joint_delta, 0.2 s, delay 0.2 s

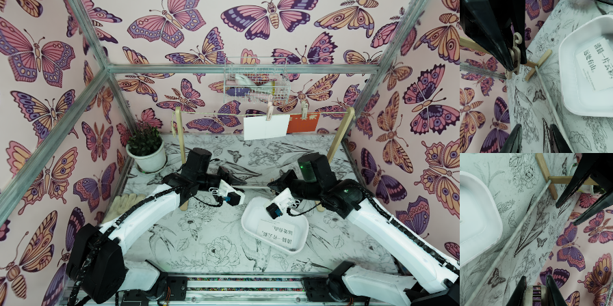R joints 34 66 64 -41 -14 -99, 255 -85 252, 45 59 -67, 45 50 74, 18. L joints -30 79 59 -18 44 87, 265 17 240, 14 -89 -43, -58 27 -76, 26. Camera -117 57 865, 65 0 -76, 1 -100 0

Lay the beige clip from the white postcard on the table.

R593547459589588532496 L532466485564535364501
